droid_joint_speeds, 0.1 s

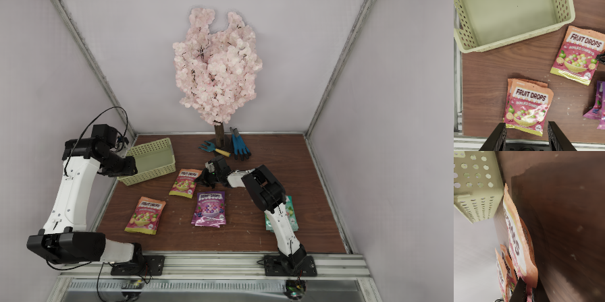R joints 37 129 77 14 -40 65, 376 107 34, 11 87 -48, -9 -47 -88, 7. L joints 5 81 97 -87 0 0, 280 329 267, 32 2 -95, 8 -100 0, 41. Camera -125 -71 871, 65 2 -76, 1 -100 -2

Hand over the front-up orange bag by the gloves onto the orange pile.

[-0.03, -0.25, 0.09, -0.37, -0.03, -0.03, 1.00, 0.00, 0.00, 0.00, 0.00, 0.00, 0.00, 0.55]
